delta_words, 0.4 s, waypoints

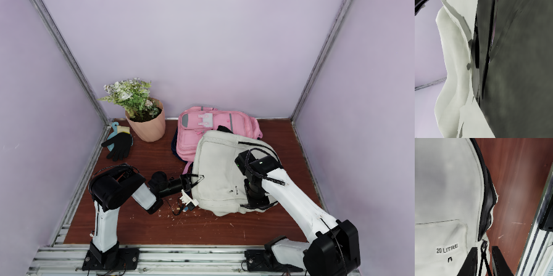R 172 731 302, 14 99 5, 11 4 -99, 13. L -41 778 417, 94 6 35, -17 94 30, 29. Camera 876, -1 77 64, 100 1 0

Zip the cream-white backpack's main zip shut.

R left 27 up 1 away 7 tipaway 1 tipleft 6 close 13 L right 2 up 8 away 3 tipaway 2 ccw 3 close 29
